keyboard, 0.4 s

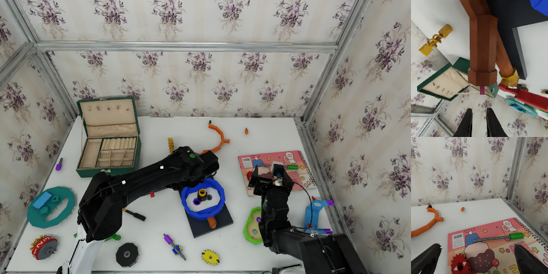R 239 719 458, 19 10 98, 98 3 -19, 89. L -129 730 465, -53 65 55, -22 52 -82, 16. Camera 867, 1 76 65, 100 -2 0

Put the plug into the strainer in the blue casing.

R> a52 r21 s20 k8 q3 j5 x39 L> a15 r42 s6 i3 q2 l4 x1
